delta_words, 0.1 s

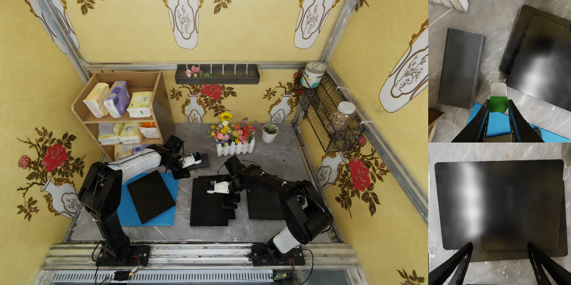R 35 827 362, -42 91 0, 1 1 100, 88. L -143 810 478, 36 92 15, 38 0 -92, 28. Camera 882, -1 77 64, 100 1 0

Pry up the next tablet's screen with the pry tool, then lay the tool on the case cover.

R tipaway 0 open 1 L right 11 away 45 ccw 10 close 28
